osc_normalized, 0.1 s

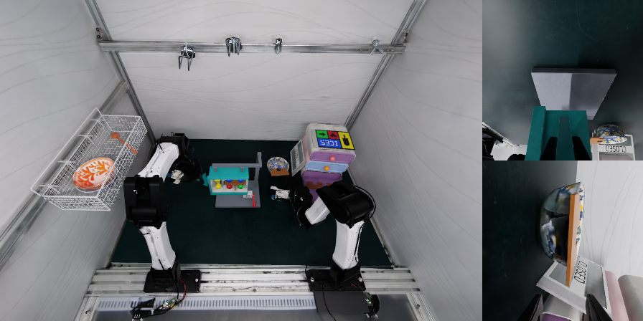R 420 -187 59, 96 9 -26, 26 4 97, 38. L 364 228 145, -1 -42 -91, 100 0 -2, 10. Camera -125 64 865, 64 -2 -76, -1 -100 1

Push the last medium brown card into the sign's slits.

[0.000, 0.000, 0.000, 0.000, 0.000, 0.000, 0.17, 0.000, 0.000, 0.000, 0.000, 0.000, 0.000, 1.00]
